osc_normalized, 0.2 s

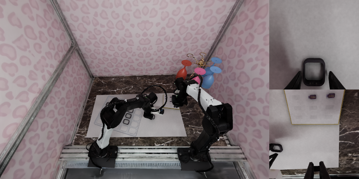R 308 -220 120, -4 9 -100, -14 -99 -8, 12. L 267 -41 24, -8 -32 -94, -98 18 2, 47. Camera -117 36 887, 60 6 -79, 4 -100 -5

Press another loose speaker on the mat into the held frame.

[0.000, 0.000, 0.000, 0.000, 0.000, 0.000, 1.00, 0.001, 0.000, 0.052, -0.006, -0.001, 0.013, -0.26]
